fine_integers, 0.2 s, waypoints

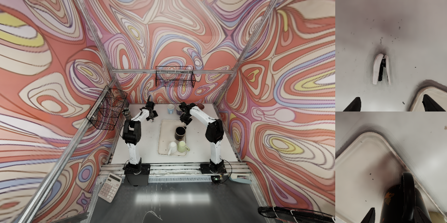R 374 -104 122, 5 3 -100, -68 -73 -5, 46. L 468 221 96, 41 -3 -91, 40 -90 20, 76. Camera -121 71 903, 63 -1 -77, -1 -100 1
37360,-10376,12183,-28827,11423,-520,4621,46841,22085,9586,28823,6667,6063,7594

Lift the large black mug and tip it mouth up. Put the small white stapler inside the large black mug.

35694,-11373,12598,-29200,11569,-11,4566,46800,22743,8240,30168,6636,5507,7640
